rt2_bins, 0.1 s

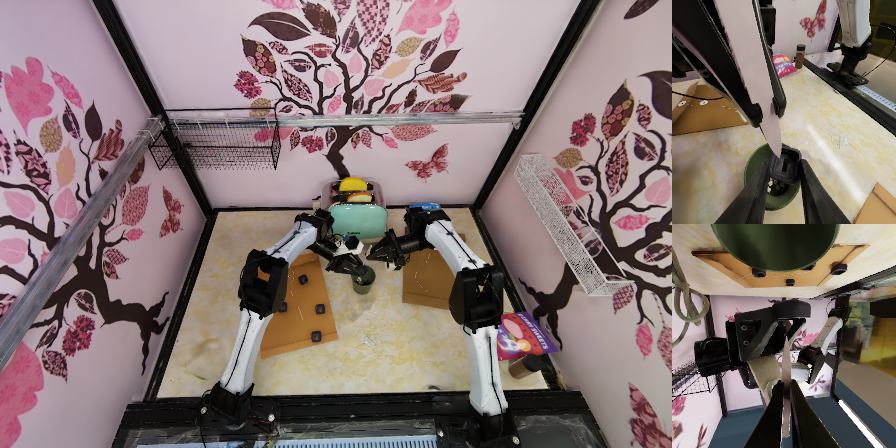R 402 -25 202, -27 94 -23, -96 -27 1, 9. L 397 9 134, -28 -87 -41, -95 31 1, 31. Camera -85 39 907, 65 5 -76, 8 -100 0

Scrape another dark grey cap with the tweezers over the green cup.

0 127 130 124 121 126 130 255 128 128 128 128 127 128 200
